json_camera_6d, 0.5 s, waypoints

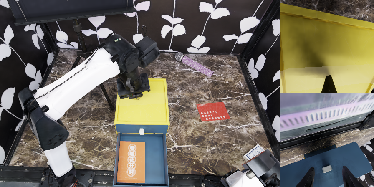R 4 329 569, -27 -4 96, -94 -20 -27, 48. L -10 11 654, 14 47 87, 98 -20 -6, 0. Camera 777, 1 -58 -82
{"right": {"position": [0.004, 0.329, 0.569], "rotation": [-0.204, 0.979, -0.019, -0.940, -0.201, -0.274], "gripper": 0.048}, "left": {"position": [-0.010, 0.011, 0.654], "rotation": [-0.144, -0.862, 0.486, 0.979, -0.196, -0.057], "gripper": 0.000}}

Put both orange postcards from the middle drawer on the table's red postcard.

{"right": {"position": [0.014, 0.259, 0.531], "rotation": [-0.021, 0.905, -0.425, -0.978, -0.106, -0.177], "gripper": 0.054}, "left": {"position": [-0.022, 0.034, 0.669], "rotation": [-0.138, -0.841, 0.523, 0.987, -0.163, -0.001], "gripper": 0.000}}
